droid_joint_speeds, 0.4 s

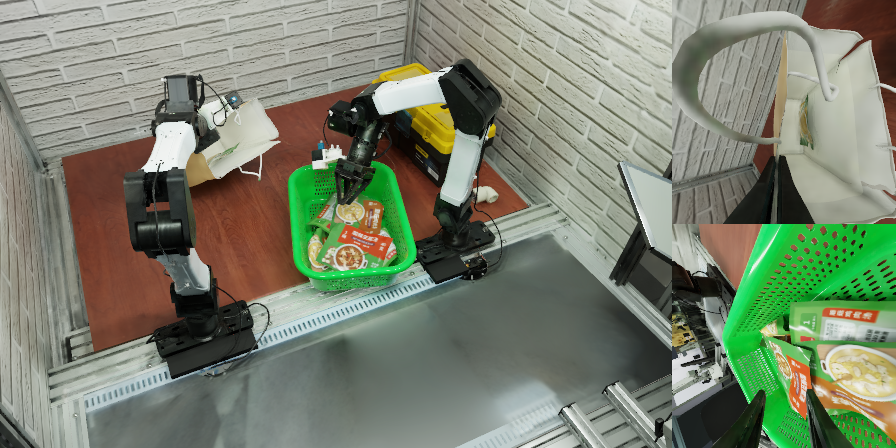R joints 33 87 57 -63 -39 -7, 148 -86 119, -36 52 -77, 49 -60 -63, 39. L joints -18 71 62 -25 2 60, 366 176 257, 76 -28 -58, -64 -31 -70, 2. Camera -738 326 1025, 64 -28 -71, -40 -92 0

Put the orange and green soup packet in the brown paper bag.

[-0.06, 0.09, -0.09, 0.12, -0.10, -0.09, 0.54, 0.00, 0.00, 0.00, 0.00, 0.00, 0.00, 1.00]
